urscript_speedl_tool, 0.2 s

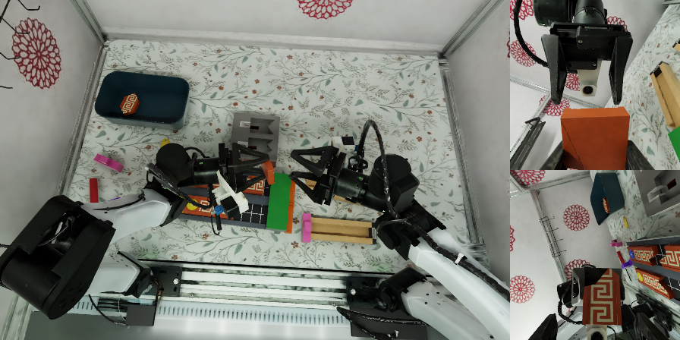R 99 576 213, -87 24 43, 9 94 -33, 66. L 26 594 221, 99 -2 11, 5 93 -36, 46. Camera 800, 2 94 34, 100 -2 0

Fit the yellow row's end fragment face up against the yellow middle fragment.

speedl(in_tool([0.000, 0.000, 0.000, 0.00, 0.00, 0.00]), a=5) # right
rq_move(75) # right
speedl(in_tool([0.001, 0.004, 0.011, 0.01, 0.04, 0.00]), a=5) # left
rq_move(172) # left
